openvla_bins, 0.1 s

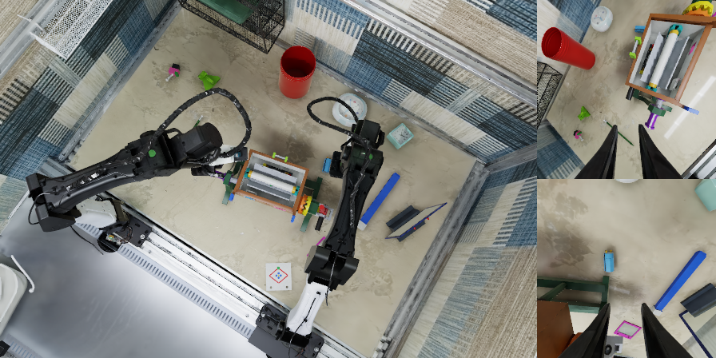R 216 -25 1086, 3 8 100, 98 20 -4, 42. L -120 -66 977, 43 -10 90, 3 99 10, 27. Camera 1189, 0 -18 -98

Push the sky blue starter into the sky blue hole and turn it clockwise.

126 125 133 127 127 129 118 123 125 127 126 129 124 73
